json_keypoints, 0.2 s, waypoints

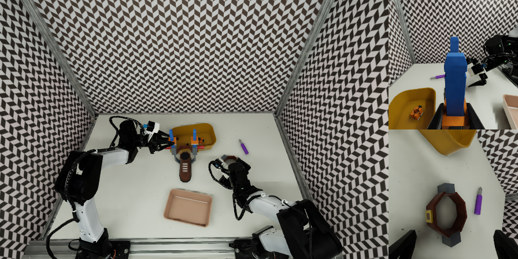R 323 -230 76, 84 -2 -55, 43 -59 68, 93. L 380 44 215, -1 -100 0, -100 1 -2, 25. Camera -114 -56 892, 63 0 -77, -1 -100 -1
{"right": {"points": [222.0, -227.4, 141.0, 298.2, -196.6, 37.1, 346.9, -262.7, 114.1]}, "left": {"points": [381.3, 163.9, 215.4, 357.5, 44.2, 214.5, 402.1, 43.7, 215.5]}}

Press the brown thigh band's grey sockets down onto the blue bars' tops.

{"right": {"points": [225.1, -243.6, 144.8, 291.4, -185.5, 45.8, 350.2, -261.5, 104.8]}, "left": {"points": [381.3, 164.0, 215.6, 369.7, 44.1, 214.9, 389.7, 43.9, 215.4]}}
